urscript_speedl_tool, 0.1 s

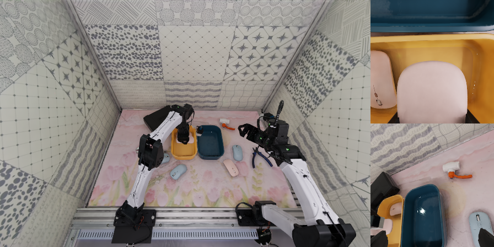R 320 611 450, -22 55 80, 88 47 -8, 93. L 5 779 510, 15 99 -2, -2 -2 -100, 56. Camera 883, 1 78 63, 100 -1 0

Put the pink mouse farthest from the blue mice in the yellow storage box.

speedl(in_tool([0.000, 0.000, 0.000, 0.00, 0.00, 0.00]), a=5) # right
rq_move(0) # right
speedl(in_tool([-0.004, -0.010, 0.010, 0.00, 0.00, 0.00]), a=5) # left
rq_move(114) # left
